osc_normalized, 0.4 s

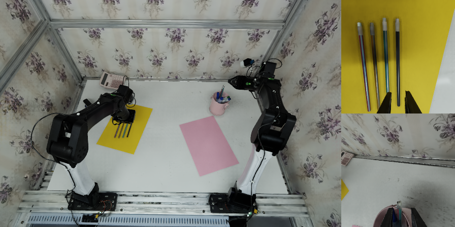R 557 -345 190, 67 52 -53, 34 -85 -40, 22. L 382 194 68, 24 -3 -97, -13 -99 0, 15. Camera -118 -30 868, 57 0 -82, 1 -100 1

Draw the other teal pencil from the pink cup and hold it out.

[0.002, 0.004, 0.013, 0.002, -0.007, 0.002, 0.51, -0.002, 0.002, -0.004, 0.003, 0.003, 0.003, 0.64]
